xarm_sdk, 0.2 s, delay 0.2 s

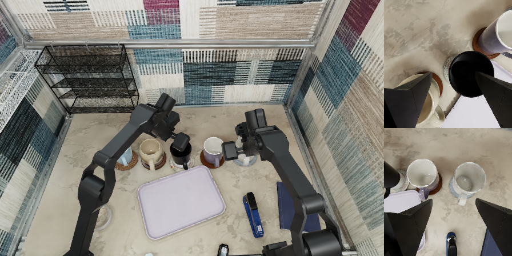R 360 -254 175, 49 7 -87, 14 -99 0, 70. L 442 13 135, 25 -26 -93, -59 -81 7, 69. Camera -101 -60 883, 63 -1 -78, -4 -100 -2
right.set_servo_cartesian([360.1, -253.6, 175.3, -180.0, -29.5, 8.3])
right.set_gripper_position(692)
left.set_servo_cartesian([442.3, 12.8, 135.2, 175.7, -20.9, -34.5])
left.set_gripper_position(680)

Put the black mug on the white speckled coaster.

right.set_servo_cartesian([360.1, -253.6, 175.2, -180.0, -29.5, 8.2])
right.set_gripper_position(695)
left.set_servo_cartesian([402.3, 88.3, 172.8, 177.8, -25.1, -26.8])
left.set_gripper_position(687)
